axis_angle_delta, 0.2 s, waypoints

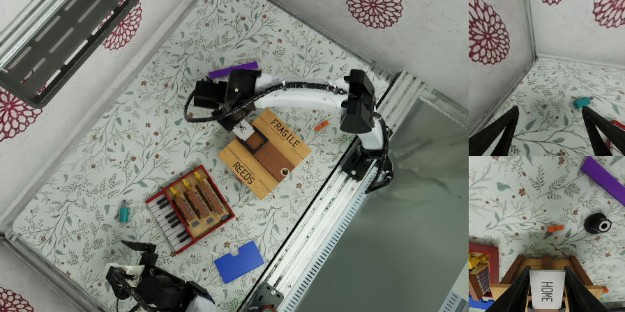R 391 -113 121, 12 -2 -99, -16 -99 0, 47. L 397 381 113, 91 26 -32, 28 -96 2, 93. Camera 219 106 985, 11 -15 -98, -81 -59 0

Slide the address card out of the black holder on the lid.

right position: 1.6 -0.1 0.3; rotation: -0.22 -0.96 -0.17 2.7; gripper: 4.5
left position: 0.0 0.0 0.0
